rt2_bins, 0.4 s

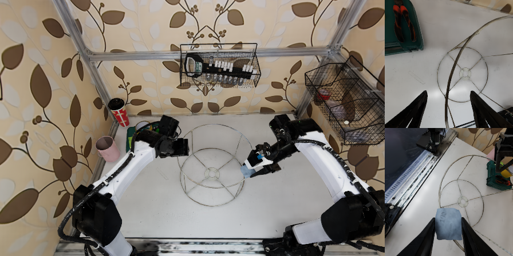R 223 -171 243, -6 68 -73, 93 31 21, 43. L 364 85 202, 41 -28 -87, -16 -96 24, 71. Camera -107 42 879, 66 -3 -75, -9 -100 -4

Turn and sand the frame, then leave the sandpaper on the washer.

0 128 128 128 127 128 127 255 92 131 126 127 126 186 57
